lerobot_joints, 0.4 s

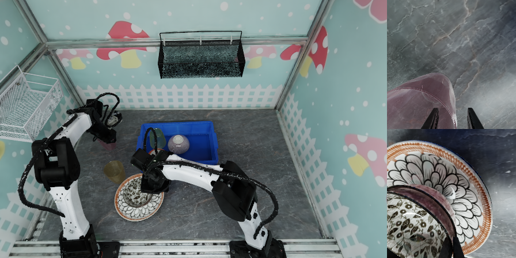R joints 60 116 94 -53 -8 60, 202 93 93, 1 28 -96, 1 -96 -28, 3. L joints 4 121 100 -53 6 35, 469 327 86, 27 -7 -96, -50 -86 -8, 28. Camera -127 -69 884, 64 0 -77, -1 -100 0
{"right_j1.pos": 59.9, "right_j2.pos": 116.0, "right_j3.pos": 93.7, "right_j4.pos": -52.9, "right_j5.pos": -8.0, "right_j6.pos": 60.4, "right_grip.pos": 3, "left_j1.pos": 4.2, "left_j2.pos": 120.9, "left_j3.pos": 99.9, "left_j4.pos": -53.0, "left_j5.pos": 5.7, "left_j6.pos": 35.0, "left_grip.pos": 30}

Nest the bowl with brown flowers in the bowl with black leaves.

{"right_j1.pos": 59.7, "right_j2.pos": 115.6, "right_j3.pos": 93.5, "right_j4.pos": -52.7, "right_j5.pos": -8.4, "right_j6.pos": 60.3, "right_grip.pos": 0, "left_j1.pos": 4.0, "left_j2.pos": 121.1, "left_j3.pos": 99.9, "left_j4.pos": -53.0, "left_j5.pos": 5.2, "left_j6.pos": 34.5, "left_grip.pos": 30}
